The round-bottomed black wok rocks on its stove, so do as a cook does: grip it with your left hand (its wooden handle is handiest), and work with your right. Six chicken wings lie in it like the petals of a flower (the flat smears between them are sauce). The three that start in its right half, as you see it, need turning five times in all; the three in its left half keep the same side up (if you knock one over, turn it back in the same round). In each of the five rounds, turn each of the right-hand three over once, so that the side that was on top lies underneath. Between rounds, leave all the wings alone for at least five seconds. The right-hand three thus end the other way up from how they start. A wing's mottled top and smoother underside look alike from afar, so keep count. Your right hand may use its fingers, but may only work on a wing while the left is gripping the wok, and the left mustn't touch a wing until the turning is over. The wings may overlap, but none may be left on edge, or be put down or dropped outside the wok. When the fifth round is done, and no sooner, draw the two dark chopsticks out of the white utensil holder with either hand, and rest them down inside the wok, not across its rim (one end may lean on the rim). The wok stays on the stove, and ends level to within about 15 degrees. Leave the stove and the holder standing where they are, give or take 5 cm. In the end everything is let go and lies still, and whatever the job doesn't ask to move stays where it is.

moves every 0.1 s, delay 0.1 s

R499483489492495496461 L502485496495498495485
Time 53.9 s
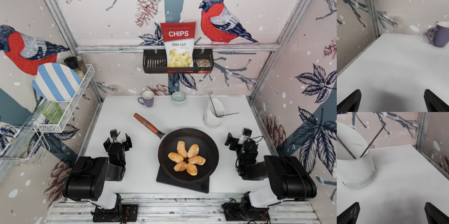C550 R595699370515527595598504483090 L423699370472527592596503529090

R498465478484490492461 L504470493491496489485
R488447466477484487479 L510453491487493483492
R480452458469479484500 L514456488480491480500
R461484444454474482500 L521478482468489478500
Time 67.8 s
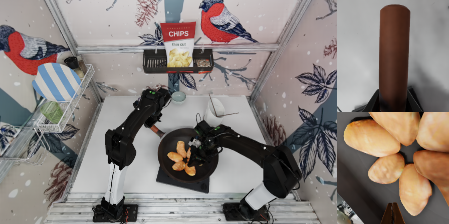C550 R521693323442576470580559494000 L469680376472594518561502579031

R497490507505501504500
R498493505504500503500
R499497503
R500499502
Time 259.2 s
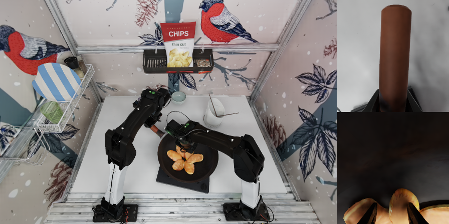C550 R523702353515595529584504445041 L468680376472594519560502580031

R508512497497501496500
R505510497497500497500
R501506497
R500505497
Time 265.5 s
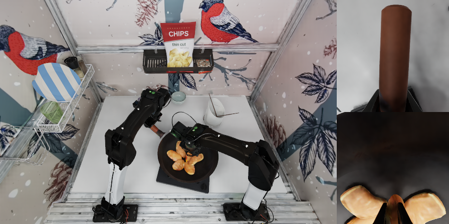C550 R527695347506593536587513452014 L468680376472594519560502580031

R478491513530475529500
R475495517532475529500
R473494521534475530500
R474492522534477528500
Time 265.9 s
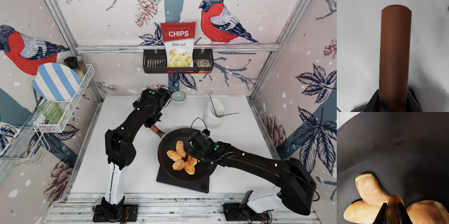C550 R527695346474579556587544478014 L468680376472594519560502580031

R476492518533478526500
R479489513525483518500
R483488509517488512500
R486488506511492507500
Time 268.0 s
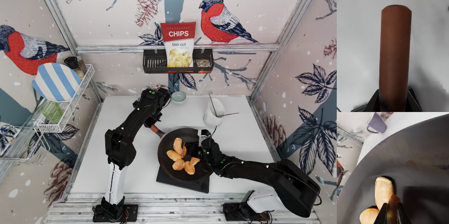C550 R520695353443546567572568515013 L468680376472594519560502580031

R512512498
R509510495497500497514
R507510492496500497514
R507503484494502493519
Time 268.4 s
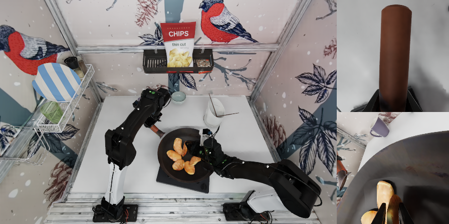C550 R522694354442543569571569517021 L468680376472594519560502580031

R509494478492505490511
R509482475493499480515
R508473477494493471509
R514478469493485460505
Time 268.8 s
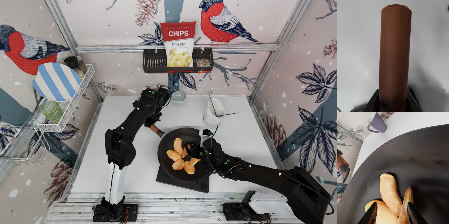C550 R522689349445550567576563516042 L468680376472594519560502580031

R521493454491479450500
R528510439488473445500
R533518434486469444500
R537520437486469448500
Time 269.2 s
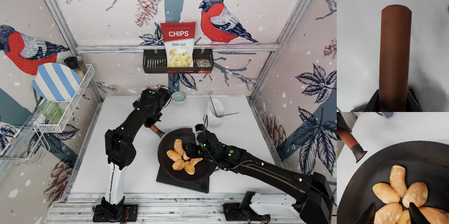C550 R520678339453569554588534533045 L468680376472594519560502580031

R537519441486469452500
R533517457489478464500
R528512473493487475500
R523508485496494485500
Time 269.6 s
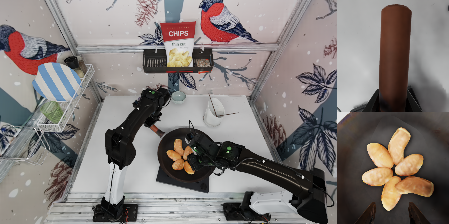C550 R525682325469588535583507555045 L468680376472594519560502580031

R516503490497497490500
R512501493498499493500
R510500494499499494500
R508499495499500495500
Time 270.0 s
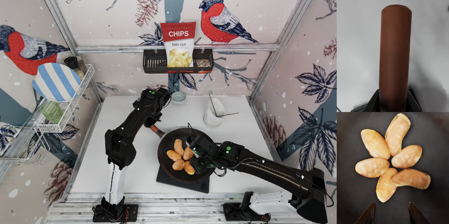C550 R528683323475591532582502558045 L468680376472594519560502580031

R506500497500500496500
R504500498
R502501499
hold
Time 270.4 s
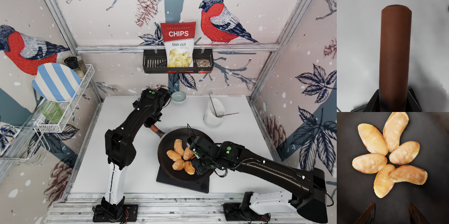C550 R530683322478592532581500558045 L468680376472594519560502580031

hold
hold
hold
hold
hold
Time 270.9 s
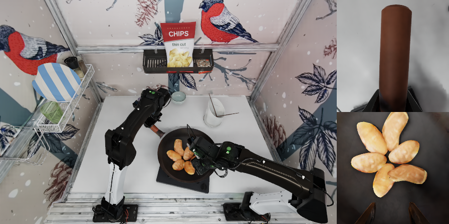C550 R530683321479592532581499558045 L468680376472594519560502580031

hold
hold
hold
hold
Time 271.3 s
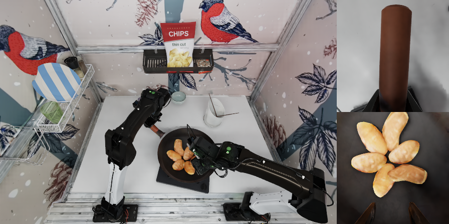C550 R530683321479592532581499558045 L468680376472594519560502580031

hold
hold
hold
hold
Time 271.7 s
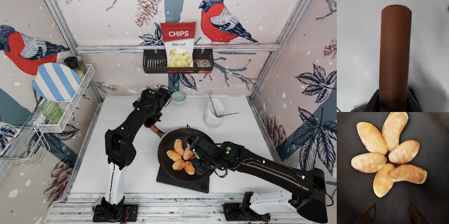C550 R530683321479592532581499558045 L468680376472594519560502580031

hold
hold
hold
hold
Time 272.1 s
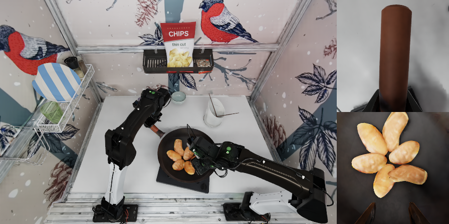C550 R530683322478592532581499558045 L468680376472594519560502580031

hold
hold
hold
hold
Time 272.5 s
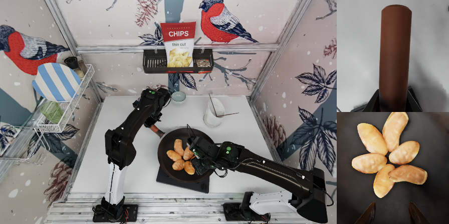C550 R530683322478592532581499558045 L468680376472594519560502580031

hold
hold
hold
hold
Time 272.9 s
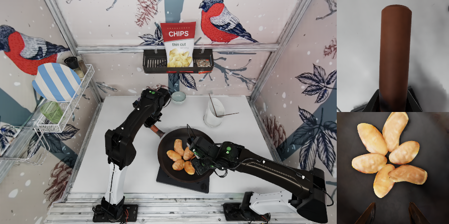C550 R530683322478592532581499558045 L468680376472594519560502580031

hold
hold
hold
hold
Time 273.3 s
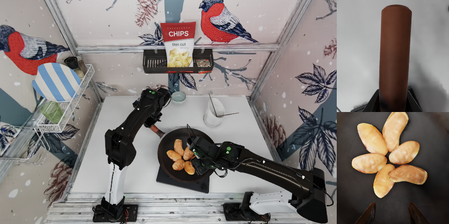C550 R530683322478592532581499558045 L468680376472594519560502580031

hold
hold
hold
hold
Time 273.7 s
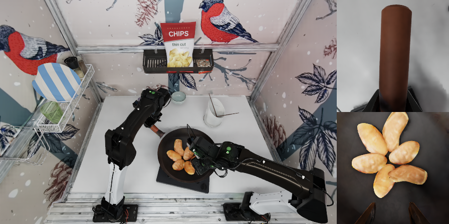C550 R530683322478592532581499558045 L468680376472594519560502580031

hold
hold
hold
hold
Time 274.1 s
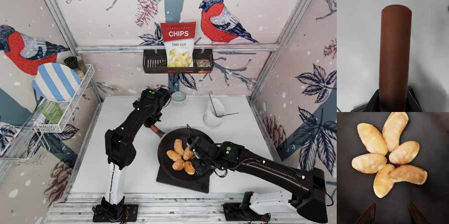C550 R530683322478592532581499558045 L468680376472594519560502580031

hold
hold
hold
hold
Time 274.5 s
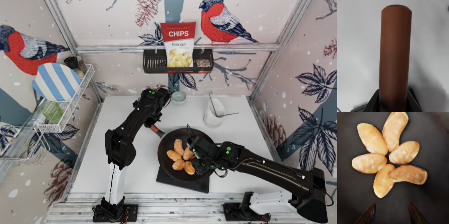C550 R530683322478592532581499558045 L468680376472594519560502580031

hold
hold
hold
hold
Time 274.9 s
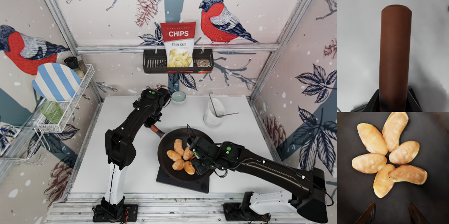C550 R530683322478592532581499558045 L468680376472594519560502580031

hold
hold
hold
hold
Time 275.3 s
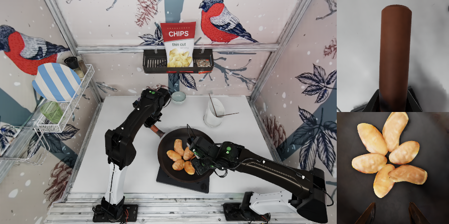C550 R530683322478592532581499558045 L468680376472594519560502580031

hold
hold
hold
hold
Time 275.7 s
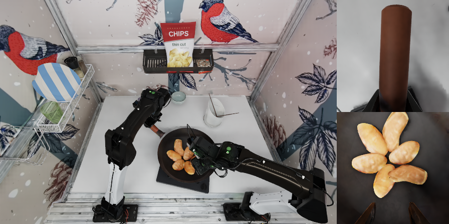C550 R530683322478592532581499558045 L468680376472594519560502580031

R497504509496512500510
R494509519493524501510
R490513529491538501505
R491513534492547502500
R493513537494553502500
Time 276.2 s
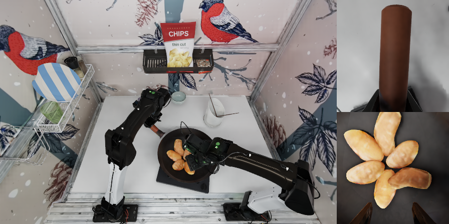C550 R526687327486595529592502540054 L468680376472594519560502580031

R496515538495557501500
R499517537497559500500
R502519536499559499500
R507521529501555498500
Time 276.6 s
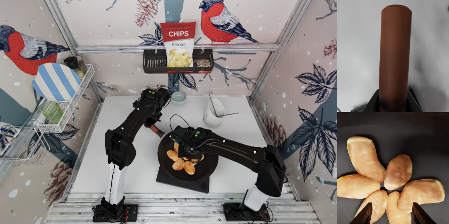C550 R521693337497596527600504495054 L468680376472594519560502580031

R510521525503552497500
R514513515502537496500
R514505509502524496500
R514498504502513496500
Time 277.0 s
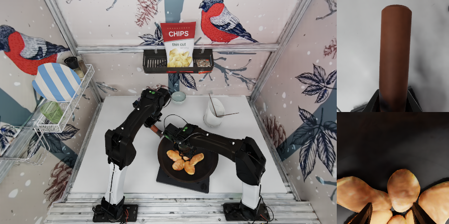C550 R519701346510596524585504448054 L468680376472594519560502580031

R513496504502508496500
R512496504501505496500
R512497503501503496500
R510498503501502496500
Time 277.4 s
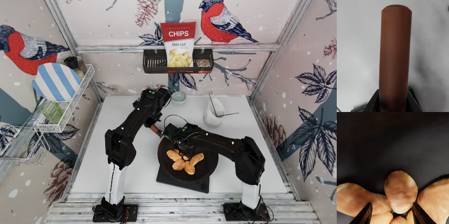C550 R520701346513596525581504442054 L468680376472594519560502580031

R507499502500501497500
R504499500
hold
hold
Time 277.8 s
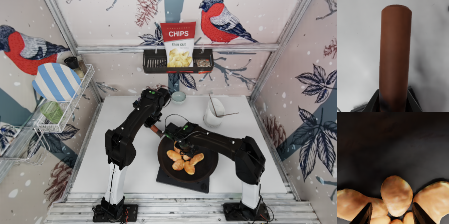C550 R522700347516596525580502440054 L468680376472594519560502580031

hold
hold
R503502501499508503495
R507504502499516506495
R506505502499515506500
